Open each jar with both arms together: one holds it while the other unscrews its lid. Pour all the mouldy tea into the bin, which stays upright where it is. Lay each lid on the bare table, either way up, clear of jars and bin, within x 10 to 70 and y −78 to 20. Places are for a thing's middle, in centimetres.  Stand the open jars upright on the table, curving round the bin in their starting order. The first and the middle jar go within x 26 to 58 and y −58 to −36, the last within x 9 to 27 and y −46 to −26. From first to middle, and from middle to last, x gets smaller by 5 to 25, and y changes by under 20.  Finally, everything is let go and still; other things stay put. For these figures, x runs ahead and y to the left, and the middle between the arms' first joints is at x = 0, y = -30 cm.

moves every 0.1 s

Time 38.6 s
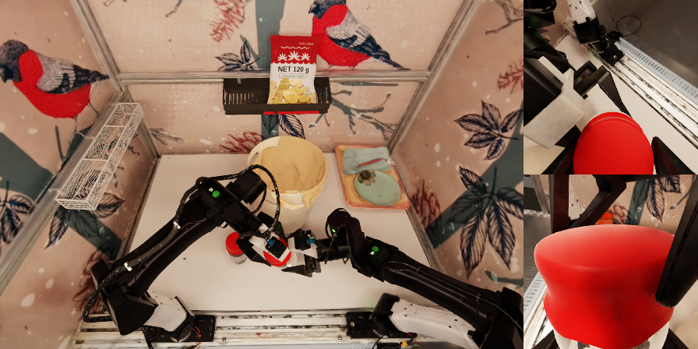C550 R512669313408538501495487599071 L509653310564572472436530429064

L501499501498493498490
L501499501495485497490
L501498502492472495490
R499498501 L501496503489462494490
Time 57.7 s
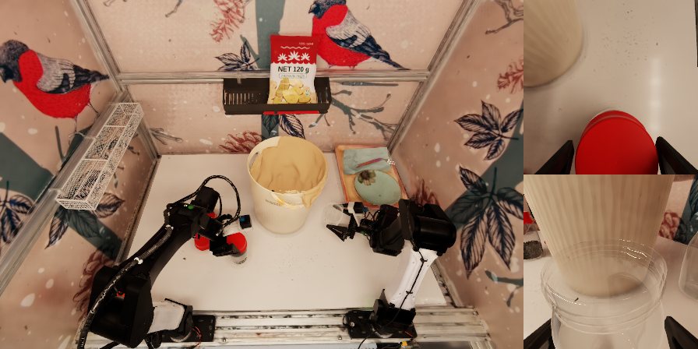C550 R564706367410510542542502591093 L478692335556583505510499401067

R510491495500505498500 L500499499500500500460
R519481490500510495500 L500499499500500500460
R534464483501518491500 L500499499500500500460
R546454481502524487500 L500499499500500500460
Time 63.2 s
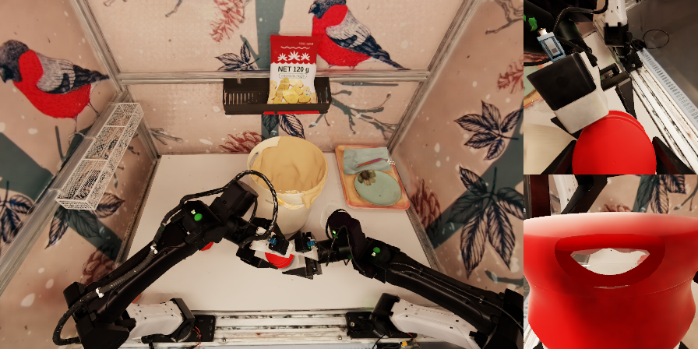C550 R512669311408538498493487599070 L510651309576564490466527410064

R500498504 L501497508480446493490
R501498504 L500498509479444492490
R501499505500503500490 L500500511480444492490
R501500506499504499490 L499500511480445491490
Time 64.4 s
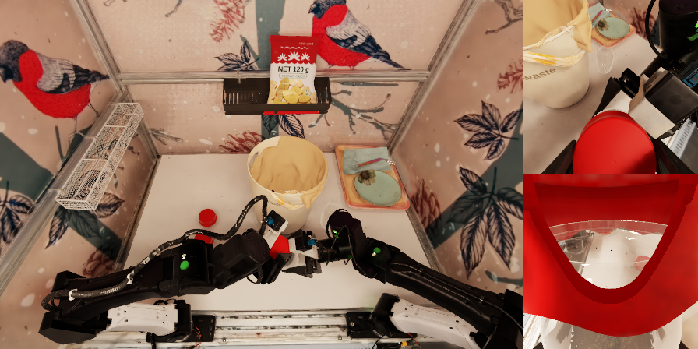C550 R512668313407538501496486599070 L508645311561561551568491428064

R500500498 L486481496499496498490
R500500496 L485483496
R499499493500495501490 L487489499
R498498490500494501490 L489491503501497499490
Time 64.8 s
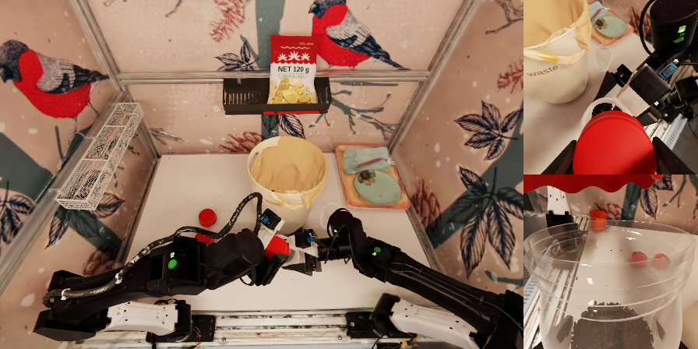C550 R513669315408539505500487599070 L506642309562562548568489427064

R497498490500494501490 L493493504502497498490
R498498491500494501490 L495494505502497498490
R498498493501496501490 L496493505503497498490
R499499495501497501490 L496493505503496498490
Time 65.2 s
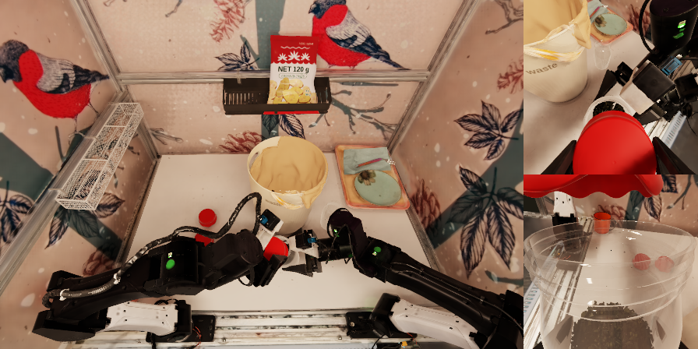C550 R512668314408538502497487599070 L505642308562563548567489427064

R499500497 L496493505503496498490
R499500498 L497494506503496498490
L498495504502497498490
L500497503
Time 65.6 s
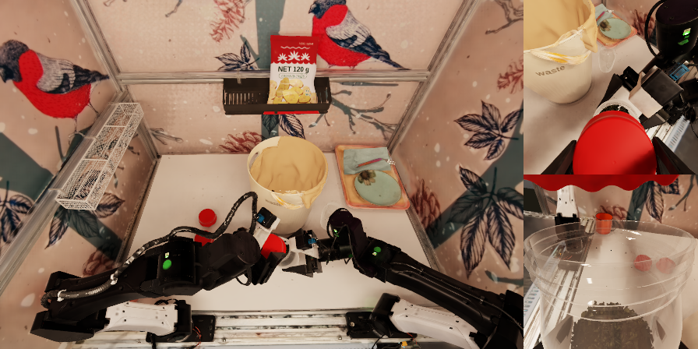C550 R512668313407538501495487599070 L504641309561561551570490429064

L501498501
L502499500
L502499500
L502499499
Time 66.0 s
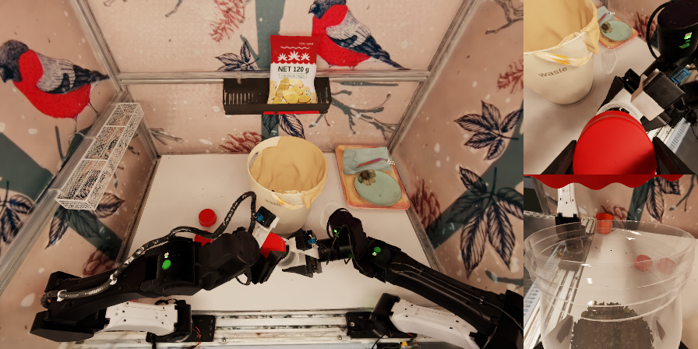C550 R512668313407538501495487599070 L504640310561560552570490430064

hold
hold
hold
hold
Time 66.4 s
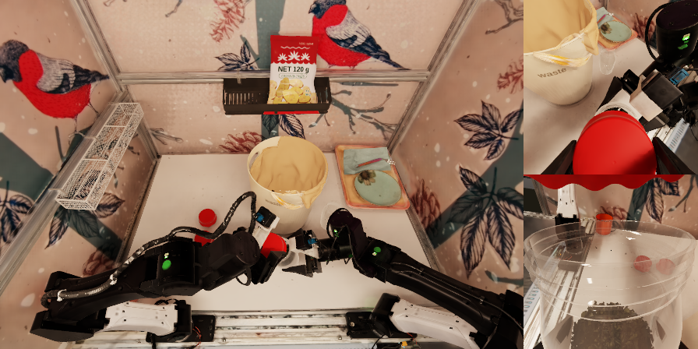C550 R512668313407537501495486599070 L504640310561560552570489429064

hold
R501502500
R501502500 L486500502499500498490
R501502500 L472498504499500496490
R501489506502500502490 L452509507498498496490
R501475513505500504490 L440522509497497498490
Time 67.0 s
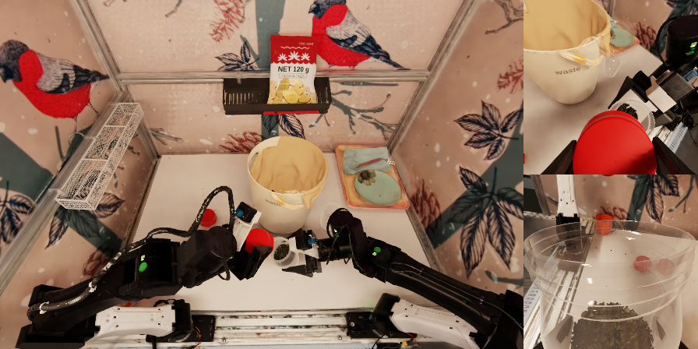C550 R512667313407537501495486599070 L494639312563555555573484433064

R502450523510499508490 L441544509495496504490
R502429532514499512490 L448558507492496509490
R503419535516498514490 L456568505490497512490
R503422533516496513490 L460573503489497514490
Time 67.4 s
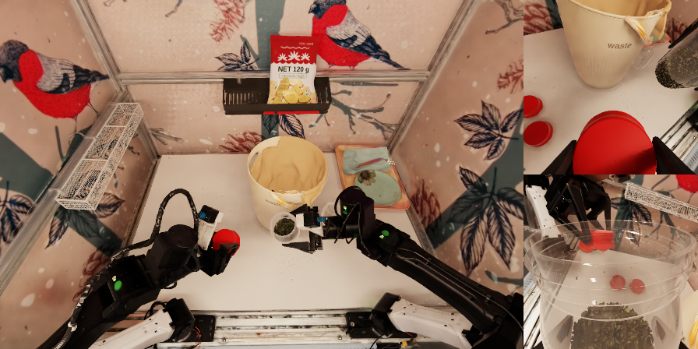C550 R512646325403524507500471596070 L473654318551560562583484447064

R504428535516495511490 L462572501489498513490
R504431539517495511490 L464569501489498513490
R506439547518496509490 L467567502490499512490
R507446554520497508490 L470565502491500511490
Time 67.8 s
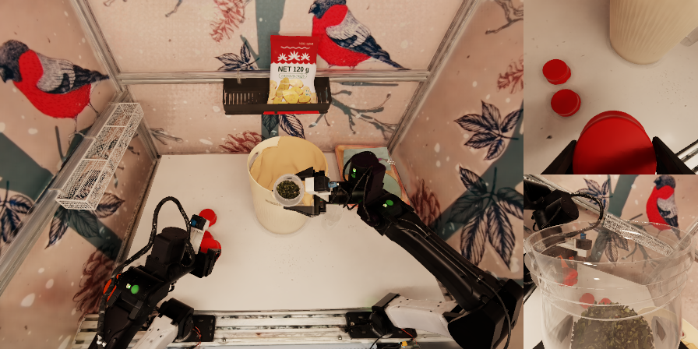C550 R513625341401512509503455589070 L458675322533573560592491462064

R507461564521497506490 L474560502492500509490
R507474570523497505490 L477554504494501508490
R506490573523496504490 L481548507496501506490
R505500574524495503490 L482545509497501506490
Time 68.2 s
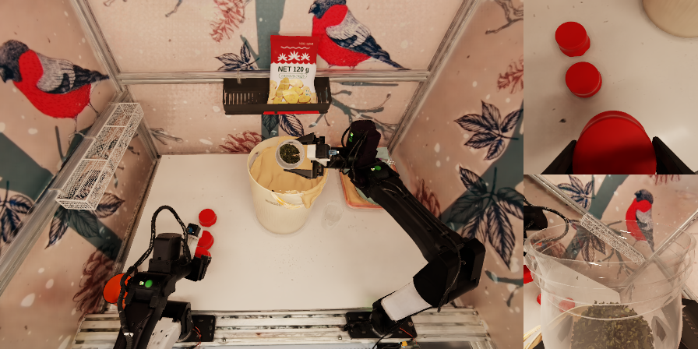C550 R514620366401505510505438578070 L448693323521580556595496470064

R505503573531495503490 L487542509498501505490
R505502573539495503490 L489540509499501504490
R505494562554495504490 L494535509
R504486550565496505490 L496532509
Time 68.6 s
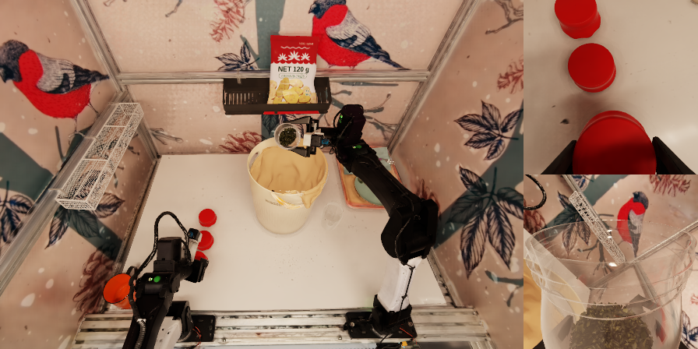C550 R514623390400498505504414550070 L444706325516583553596500471064

R504478531574497505490 L500529508
R505473519579498506490 L502529508
R506471506581500507490 L503524506
R508474500581502508490 L503519506
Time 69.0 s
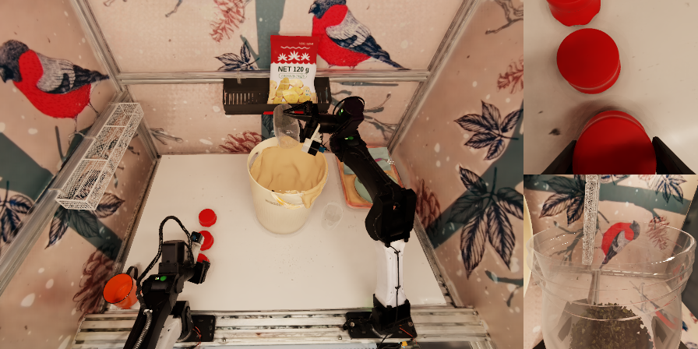C550 R514616396401490495510403476070 L443715327516583553596500471064

R509479490580503509490 L503510504
R510481484580504511490 L502506503
R511482476580505512490 L502504500
R511482470580505513490 L502506497
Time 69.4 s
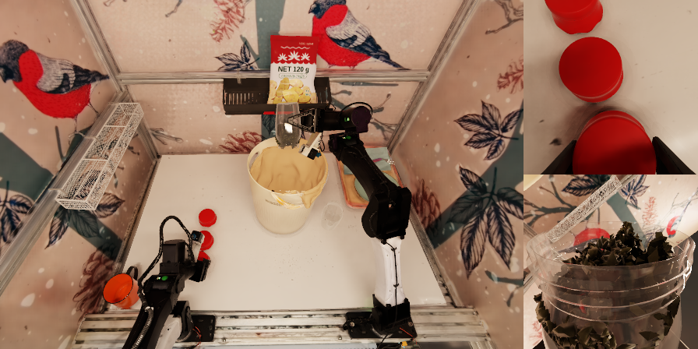C550 R515610389402487486519451415070 L443715329516581556596501471064

R511484473568505513490 L502507495497501500490
R509487477556504511490 L502508494497501499490
R507491487535504508490 L502507495497501499490
R505493496519503506490 L501505496
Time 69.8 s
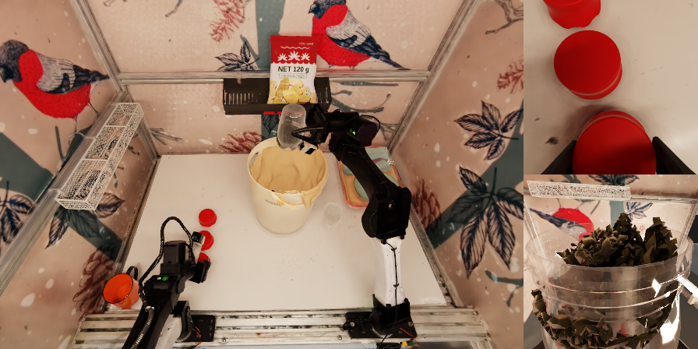C550 R517608382403488480520506402070 L444717328516582555596501471064

R504494502507503504490 L502502498
R504493504501502504490 L502500499
R503493506498502503490
R503493506497502503490
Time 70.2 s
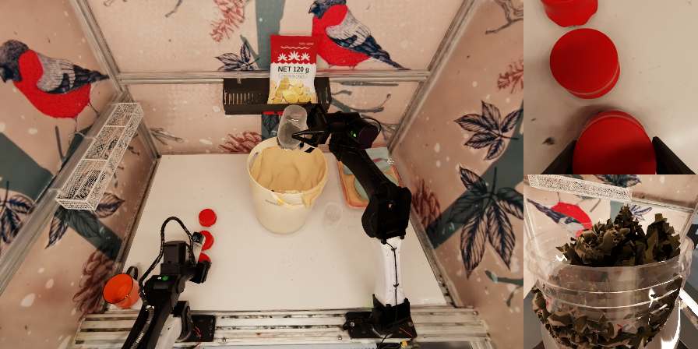C550 R517608380403489479519513403070 L444717328517582554595500470064

R503494507496502503490
R503494507496502503490
R502494506497502503490
R501495504498501502490
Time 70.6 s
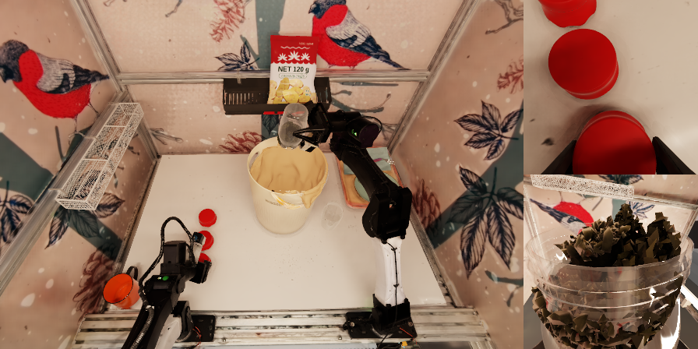C550 R518607382403487481518511402070 L444717328518582554595500469064

R500497502
hold
R499502502
R499504503
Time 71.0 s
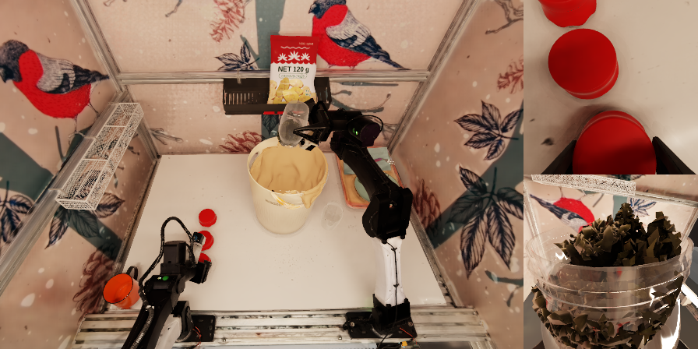C550 R518605382403486481517512402070 L444717328518582554595500469064

R499505503
R499504502
hold
hold
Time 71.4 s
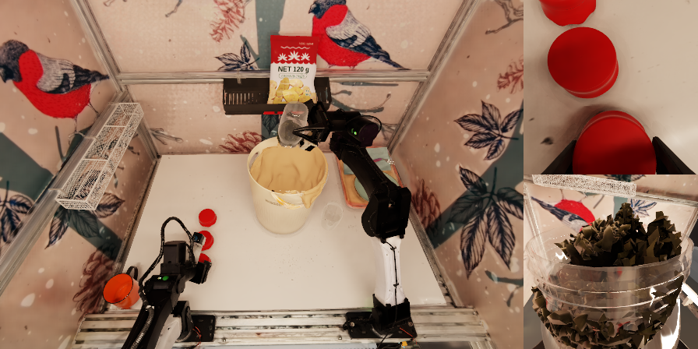C550 R518606383403486481517511402070 L444717328518582554595500469064

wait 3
R499502505489500498490
R498505512478499497490
R496509522459499494490
R495511530445499492490
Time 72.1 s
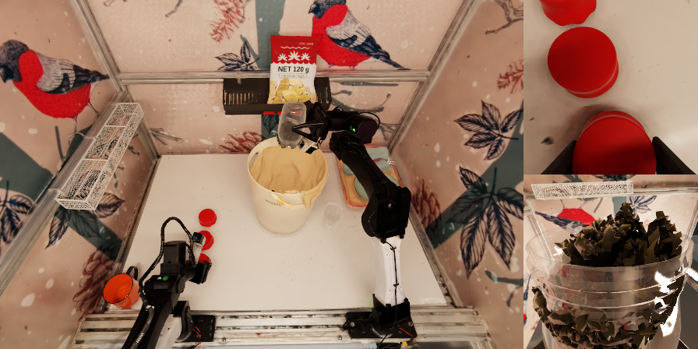C550 R517607386402486483518489402070 L444717328517582554595500469064

R495515535434499491490
R495516535429499490490
R496518529427499491490
R497518523426499491490
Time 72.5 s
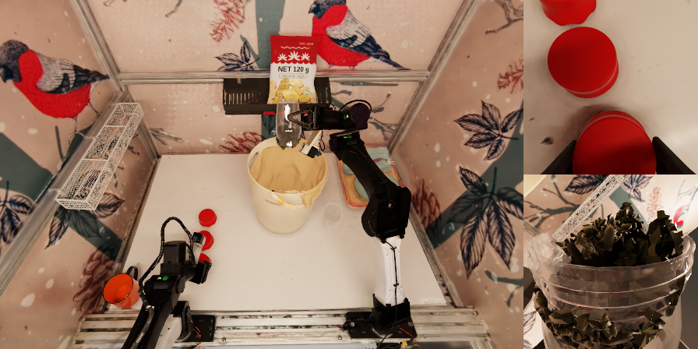C550 R515613395401487492515429431070 L444717328517582554595500469064

R499518512426499492490
R500517501426499493490
R502512487427499494490
R503503476430499495490
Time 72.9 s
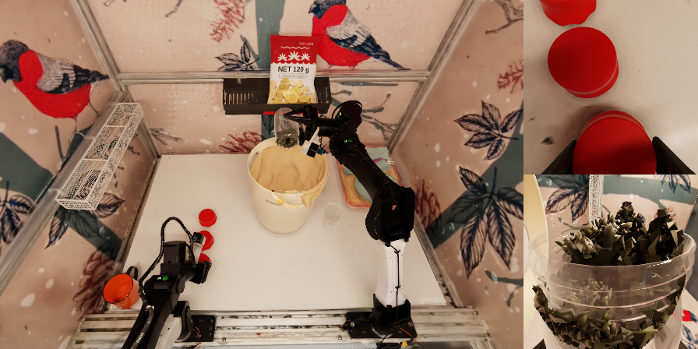C550 R515623399400493502507400499070 L444717328517582554595500469064

R502498469431498496490
R502498465431498496490
R501499462430496497490
R499499458428495498490
